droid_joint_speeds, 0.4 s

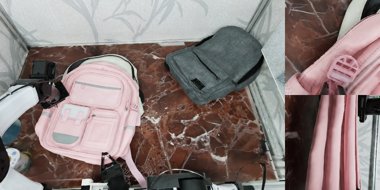R joints 91 128 47 67 65 -75, 146 111 67, 90 41 -11, 11 3 99, 42. L joints -2 100 65 -33 -9 -32, 391 318 81, 38 15 -91, 51 -86 8, 10. Camera -7 -26 789, 48 0 -87, -4 -100 -2

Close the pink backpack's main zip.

[0.00, 0.01, 0.00, 0.02, 0.00, -0.01, 0.99, 0.16, 0.51, 0.84, -0.91, 0.35, 0.13, 0.95]
